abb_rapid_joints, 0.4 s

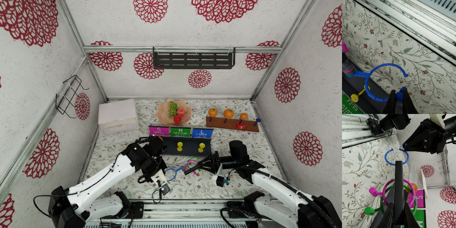R joints 22 60 22 0 -62 -99, 164 -73 160, 0 96 -28, 40 26 88, 14. L joints -46 66 57 -67 18 101, 118 113 160, -4 -36 -93, -51 81 -29, 10. Camera -115 75 894, 63 -1 -78, 0 -100 0
T_ROB_R: MoveAbsJ [22.3,60.3,22.5,0.2,-62.4,-98.8], vmax, fine, tool0;
T_ROB_R: g_MoveTo 13.6;
T_ROB_L: MoveAbsJ [-46.3,66.0,56.8,-67.1,17.5,101.1], vmax, fine, tool0;
T_ROB_L: g_MoveTo 9.8;

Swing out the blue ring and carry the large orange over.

T_ROB_R: MoveAbsJ [22.3,60.2,22.1,0.2,-62.3,-98.6], vmax, fine, tool0;
T_ROB_R: g_MoveTo 0.0;
T_ROB_L: MoveAbsJ [-46.3,66.0,57.0,-67.4,18.2,101.1], vmax, fine, tool0;
T_ROB_L: g_MoveTo 21.3;
